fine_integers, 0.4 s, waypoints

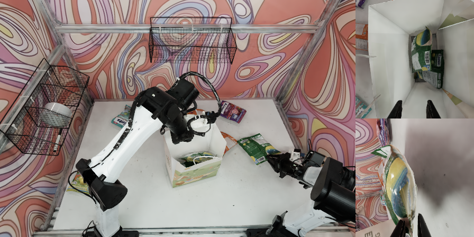R 318 -364 57, 74 46 -48, -40 -27 -87, 12. L 275 20 305, 21 -33 -92, -97 -18 -16, 27. Camera -124 60 880, 64 -1 -77, -2 -100 0
31808,-36376,5681,-18792,10185,-6207,1153,27450,2046,30507,22552,-19384,5835,2661

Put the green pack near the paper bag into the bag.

31648,-35993,12777,-18732,10169,-6009,972,27450,2046,30507,22554,-19381,5851,2758
